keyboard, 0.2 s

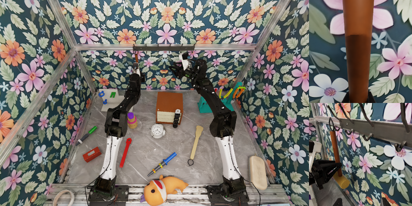R 114 559 764, -78 1 62, 62 0 78, 41. L -121 649 838, 0 -5 100, 100 -1 0, 17. Camera 889, 0 77 64, 100 1 0

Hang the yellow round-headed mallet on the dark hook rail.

L> f1 w4 x17
